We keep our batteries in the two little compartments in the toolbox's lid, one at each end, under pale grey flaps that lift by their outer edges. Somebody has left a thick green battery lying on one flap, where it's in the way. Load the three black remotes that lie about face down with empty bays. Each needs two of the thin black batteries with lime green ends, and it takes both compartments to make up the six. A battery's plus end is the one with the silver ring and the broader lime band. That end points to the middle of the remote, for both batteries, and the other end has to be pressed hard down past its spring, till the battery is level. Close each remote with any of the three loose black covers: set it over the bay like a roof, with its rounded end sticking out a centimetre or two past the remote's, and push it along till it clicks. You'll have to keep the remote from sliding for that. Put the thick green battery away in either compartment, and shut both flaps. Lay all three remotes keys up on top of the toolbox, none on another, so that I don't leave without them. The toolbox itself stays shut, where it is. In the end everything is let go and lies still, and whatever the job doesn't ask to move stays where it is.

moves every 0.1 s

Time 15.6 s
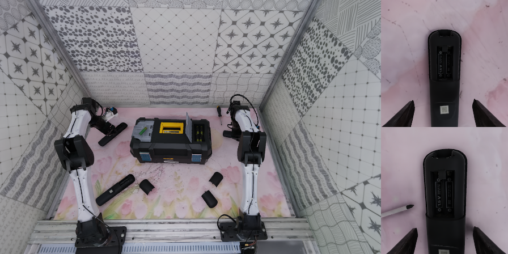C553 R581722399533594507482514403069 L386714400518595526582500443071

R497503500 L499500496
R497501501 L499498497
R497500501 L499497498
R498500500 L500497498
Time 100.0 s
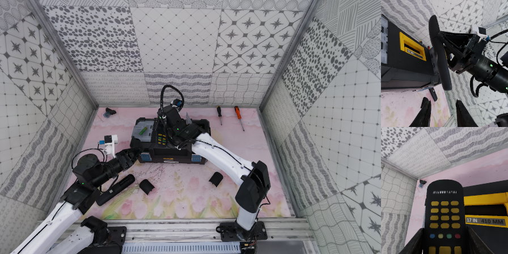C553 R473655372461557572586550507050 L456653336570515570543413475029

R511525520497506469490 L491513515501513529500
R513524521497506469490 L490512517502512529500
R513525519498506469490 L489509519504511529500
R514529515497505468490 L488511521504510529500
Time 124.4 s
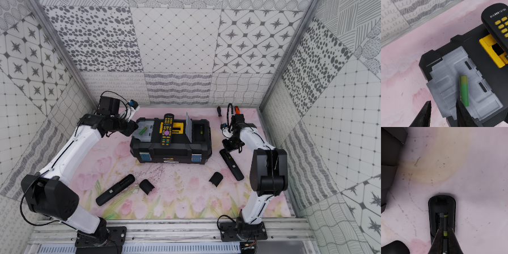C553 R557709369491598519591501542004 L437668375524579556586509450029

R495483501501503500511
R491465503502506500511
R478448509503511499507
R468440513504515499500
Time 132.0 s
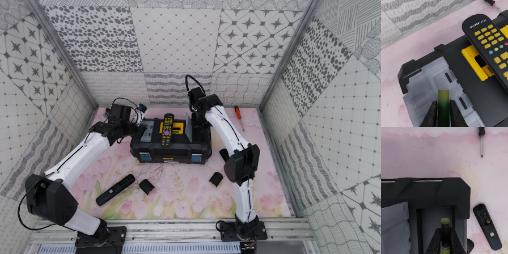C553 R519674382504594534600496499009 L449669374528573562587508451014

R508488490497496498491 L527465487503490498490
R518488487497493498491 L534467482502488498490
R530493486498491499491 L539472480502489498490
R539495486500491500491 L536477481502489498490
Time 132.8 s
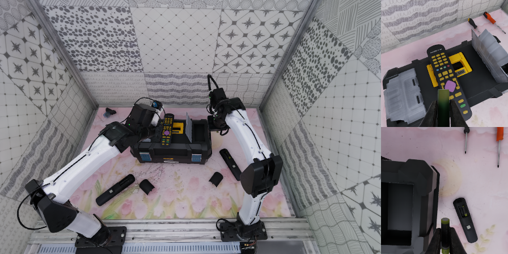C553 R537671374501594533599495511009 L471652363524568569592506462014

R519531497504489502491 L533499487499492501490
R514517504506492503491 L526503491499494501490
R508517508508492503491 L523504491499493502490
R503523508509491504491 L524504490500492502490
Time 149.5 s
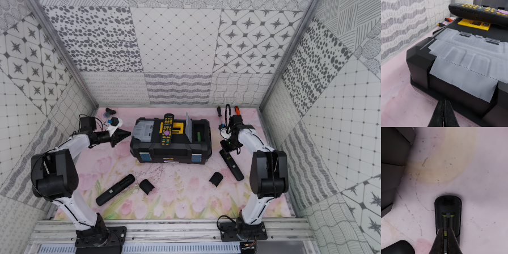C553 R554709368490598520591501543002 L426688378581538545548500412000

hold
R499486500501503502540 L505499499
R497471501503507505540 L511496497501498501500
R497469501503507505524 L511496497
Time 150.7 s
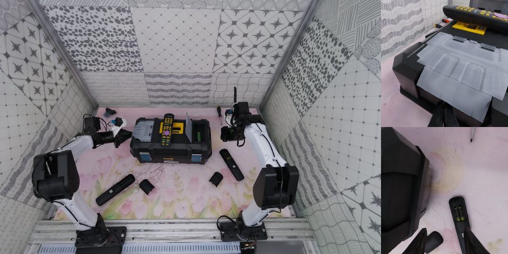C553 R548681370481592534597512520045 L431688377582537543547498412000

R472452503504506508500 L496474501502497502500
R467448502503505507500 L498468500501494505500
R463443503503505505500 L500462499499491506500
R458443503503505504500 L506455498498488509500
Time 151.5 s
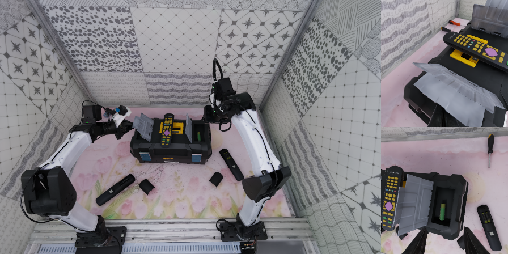C553 R522649372475586544597520515045 L439668376572548550556502417000

R464494499499509498500 L511484500492482508500
R462497501500510498500 L512483500493482509500
R462502500500510498500 L513481500495482509500
R465509506502511498500 L517481501495480509500
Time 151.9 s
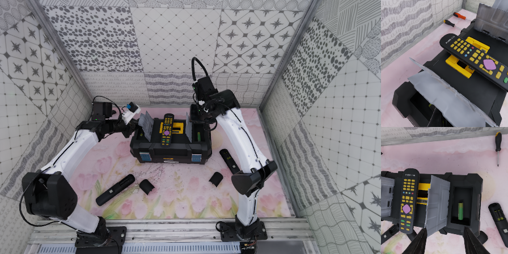C553 R509647371478586546598520509045 L448666376563558552564499423000

R470516511503512498500 L519484501494478510500
R483519517503511498500 L517488501494478509500
R491521522503508499500 L512492503494478508500
R496521523502505499500 L502499505494479507500
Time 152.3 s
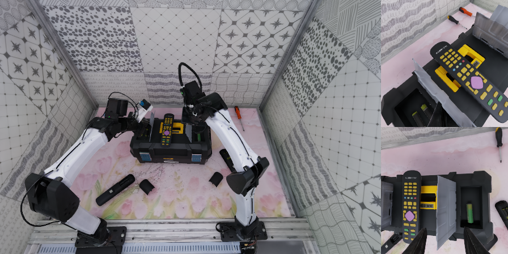C553 R504652372483587547598518502045 L458662374552565555572500431000

R495520522503503499500 L498504507495482506500
R505512518502502506500 L484507507492480506516
R516507514501501512500 L473507506490478506516
R528501509501500519500 L465506504487475506511
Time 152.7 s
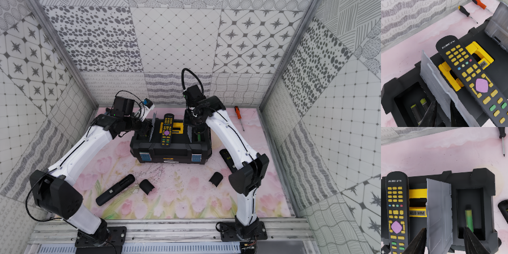C553 R508661375482589543598521496045 L457664374541573555581498441015

R532490505504498524500 L463508500485474506500
R527491504506496526484 L467510497483474507500
R520499505506493526484 L469512496482473507500
R513510507505491525491 L472513495481473508500
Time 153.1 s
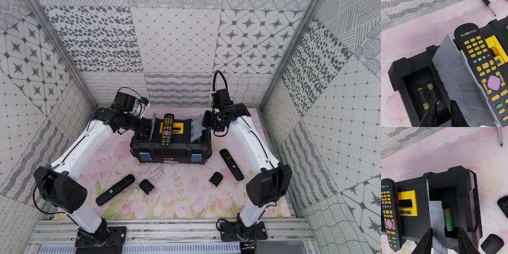C553 R523664374466584542591541491030 L452666374528583548591493459015

R509516508505490524500 L475514493481472508500
R505519508506490524500 L476513491480472508500
R502519507507490524500 L477513490480472509500
R502517507509491522500 L481511489482475509500
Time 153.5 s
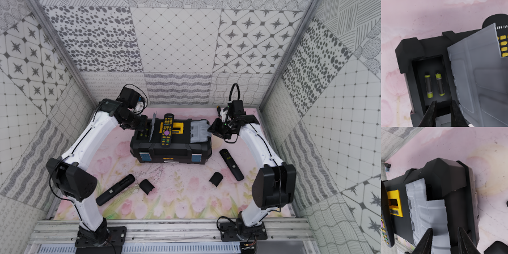C553 R530678374448577537580559489030 L448668373516592536598491481015

R502515508510491520500 L482511488484478509500
R500509509511492514500 L483508488489484507500
R499505510511493509500 L485505491494488506500
R496497510510494505500 L486503494498492506500
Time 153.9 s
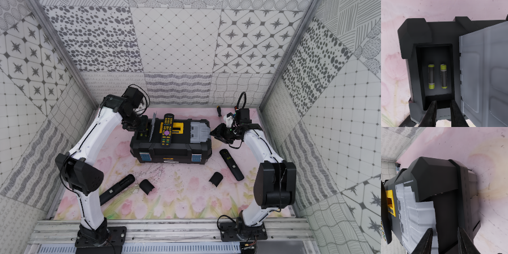C553 R533684374438569538572569493030 L447671370510596527599492493015

R496494507508495503500 L488501498500493505500
R500487505506496502500 L489500500501495505500
R503482504504496502500 L490500500501495505500
R505478503504496502500 L491500500501496504500
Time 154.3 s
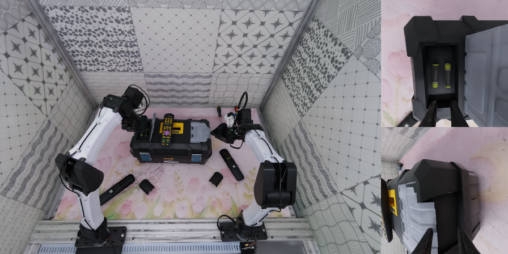C553 R534683375437567539571570495030 L445671370506596527600494497015

R503477504504496502500 L494500499500497503500
R501479503504496501500 L496500499
R500482501503496501500 L498499499
R500482502503497501500
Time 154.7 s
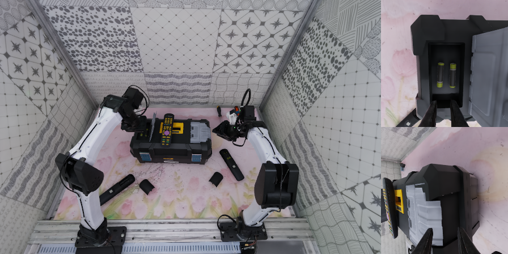C553 R535679375437567538572570496030 L444671370503596527600497499015

R501482502504497502500
R501482503504497502500
R501481503504497501500
R500482503504497501500
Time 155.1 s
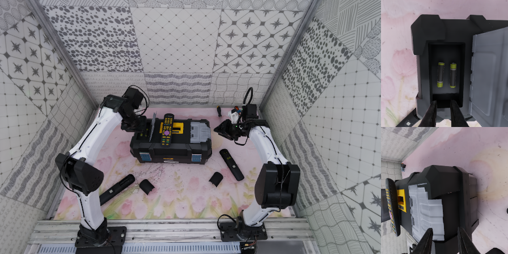C553 R537677375437567538571570495030 L444671370503596527600497499015

R498485503504496501500
R497489503504497502500
R497489503504497502500
R497489504504497502500
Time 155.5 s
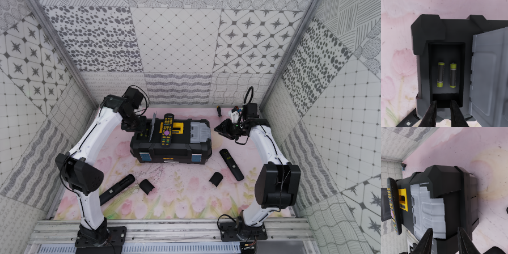C553 R537676375436567538571570496030 L444671370503596526600497499015

R497490504504497501500
R498491504504497501500
R498495503503498501500
hold
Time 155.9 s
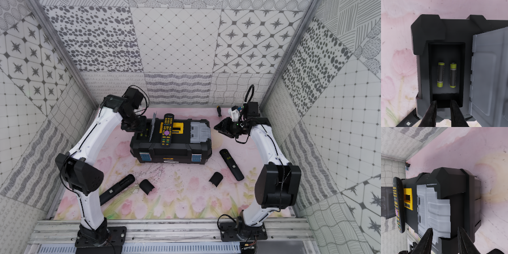C553 R536673375435565539571571500030 L444671370503596526600497499015

hold
hold
hold
hold
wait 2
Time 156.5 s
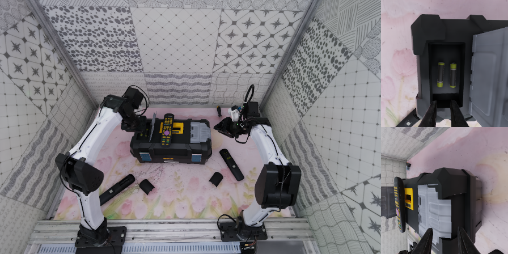C553 R536673376434565539570571500030 L444671370503596526600497499015

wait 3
R501502500
R501502499 L498506509502502501500
L496513517504504503500
L497513517504504503500
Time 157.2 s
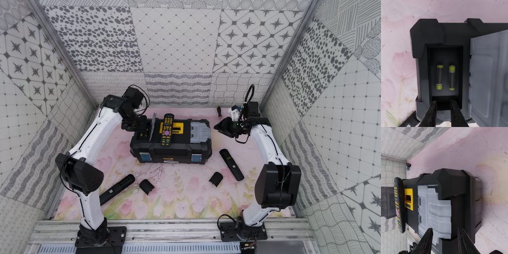C553 R536673376434565539570571501030 L444671371504596528600497497015

L497517517503505504500
L496519518502505505500
L495525516501504504500
L496530512500502504500
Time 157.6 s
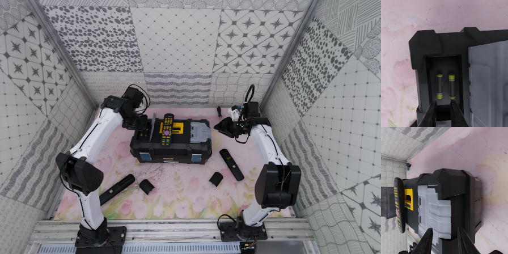C553 R536673376434565539570571500030 L444673375504595532600498492015

L496532509498501504500
L497525508499501503500
L497520508
L497521507
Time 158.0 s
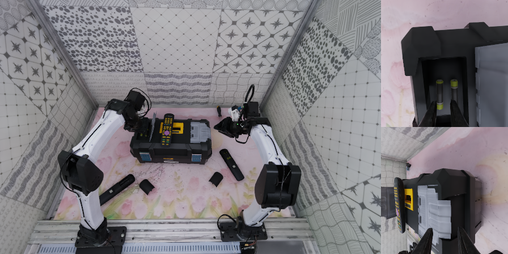C553 R536673376434565539570571500030 L444678375504595530600499492015

L496520505
L496517506
L496517505
L496513504
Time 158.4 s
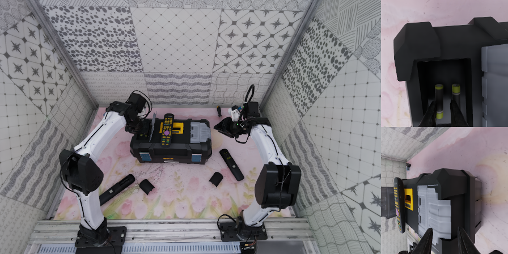C553 R536673376434565539570571500030 L444682376503595530600499491015

L496510504
L496510503
L497510503
L497509502
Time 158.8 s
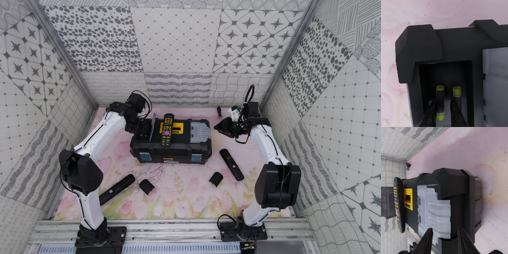C553 R536673376434565539570571500030 L444682376503595531600500492015

L497509501
L498507501499500501485
L499503502500500501485
L499501502501500501491
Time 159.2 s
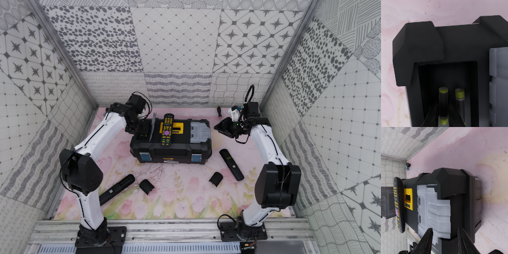C553 R536673376434565539570571500030 L443684376502595531600501491010

L499502501500500501491
L499502500500500500491
hold
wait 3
L501493499
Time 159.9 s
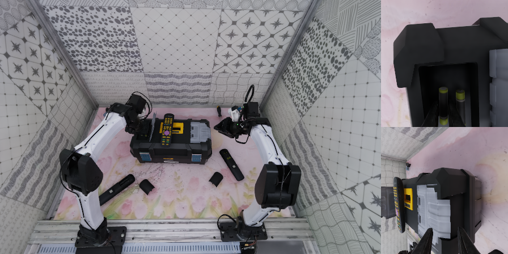C553 R536673376434565539570571500030 L443684376502595531600501491010

L503485499
L503476498
L504471499
L499469487501505500491
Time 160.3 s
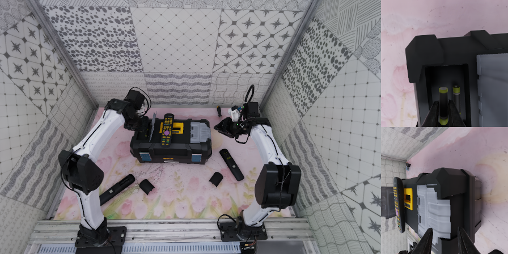C553 R536673376434565539570571500030 L444677378503594534600500491010

L494469474503510501491
L489476460504514501491
L488474453507515499491
L490475455510515497491
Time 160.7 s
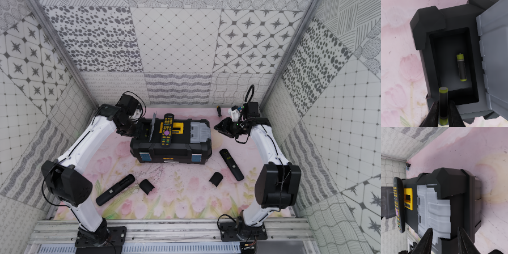C553 R536673376434565539570571500030 L439673365503594533598504480010

L497480475510511496491
L499488478509511496491
L499494476510512496491
L495498465509513497491
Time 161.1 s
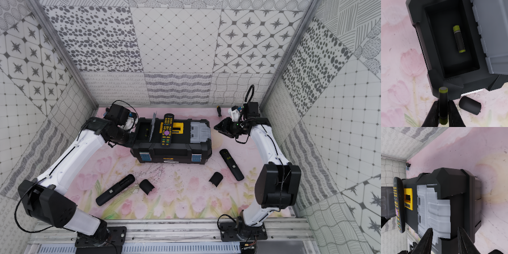C553 R536673376434565539570571500030 L436674354507592537595504470010

L498490475509510496491
L499491480512511496491
L499500479512513496491
L495509469511515497491
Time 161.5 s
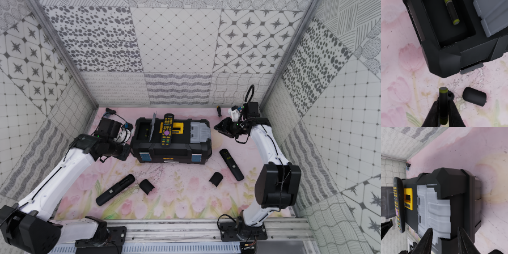C553 R536673376434565539570571500030 L432677343512590542592506462010

L499500481510512496491
L501501487512512495491
L501508488512514495491
L497519480511515496491
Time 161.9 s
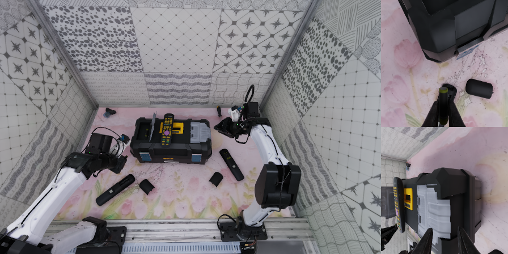C553 R536673376434565539570571500030 L429684335517587547588508453010

L501508487510513497491
L502507493509514496491
L500512496507515496491
L494523491504516496491
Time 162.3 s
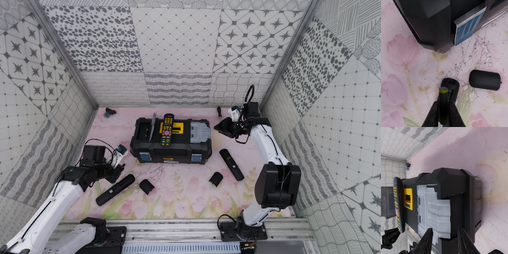C553 R536673376434565539570571500030 L425692330522585547584509446010

L500514493503515496491
L503512497502516496491
L503512501502516496491
L501519500499514496491
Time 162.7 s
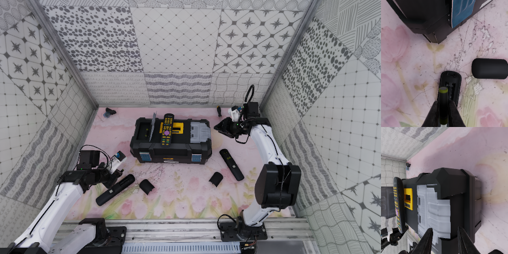C553 R536673376434565539570571500030 L421700327527587542578507437010

L501519499498513496491
L505509501500511496491
L507505502502510496491
L508504502502508496491
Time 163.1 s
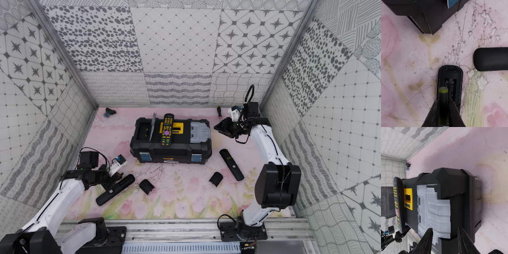C553 R536673376434565539570571500030 L420706326530588537573504432010

L507506502501507496491
L507505502500506496491
L507503503501505496491
L507503502501505496491
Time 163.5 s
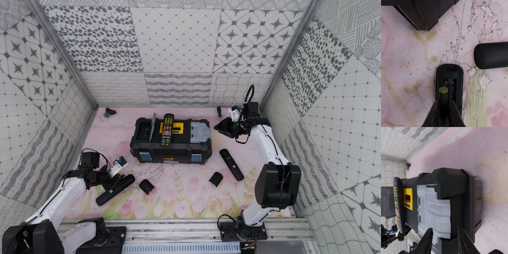C553 R536673376434565539570571500030 L420710326531589534570503429010

L506503502501504496491
L506502502500504496491
L507499502501503496491
L508497502501503496491
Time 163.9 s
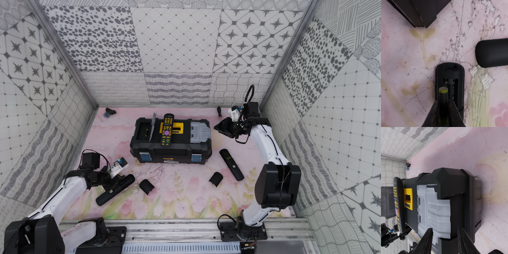C553 R536673376434565539570571500030 L419712326531589533569503428010

L508495502501503495491
L508495502501503495491
L508495502501502495491
L507494502501502496491
